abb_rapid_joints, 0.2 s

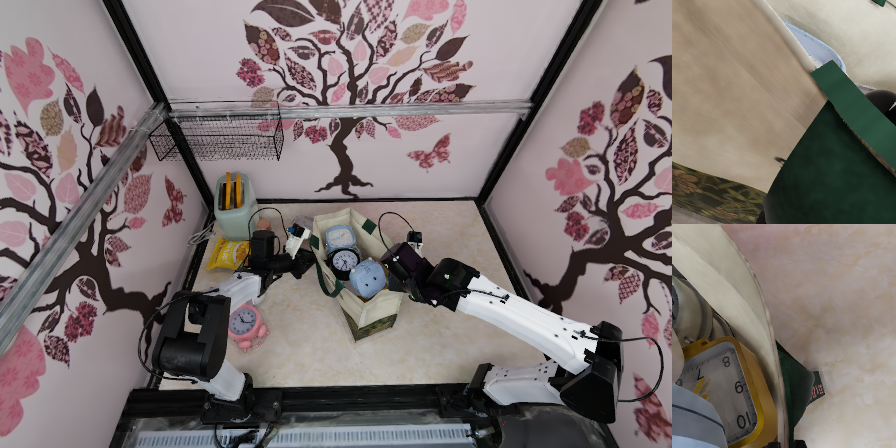R joints 49 76 68 -54 29 50, 265 -121 220, 63 0 -78, -11 -99 -9, 7. L joints -9 92 45 14 47 5, 368 115 154, 44 -81 -39, -76 -56 33, 8. Camera -116 60 891, 64 -1 -77, -2 -100 -1
T_ROB_R: MoveAbsJ [48.9,76.3,68.0,-53.9,28.6,50.0], vmax, fine, tool0;
T_ROB_R: g_MoveTo 6.6;
T_ROB_L: MoveAbsJ [-9.0,92.0,44.6,13.5,47.0,4.8], vmax, fine, tool0;
T_ROB_L: g_MoveTo 7.5;

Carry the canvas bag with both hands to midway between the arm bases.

T_ROB_R: MoveAbsJ [50.3,77.3,65.0,-56.2,31.3,51.7], vmax, fine, tool0;
T_ROB_R: g_MoveTo 45.4;
T_ROB_L: MoveAbsJ [-9.7,94.3,42.5,16.9,48.4,3.9], vmax, fine, tool0;
T_ROB_L: g_MoveTo 46.7;
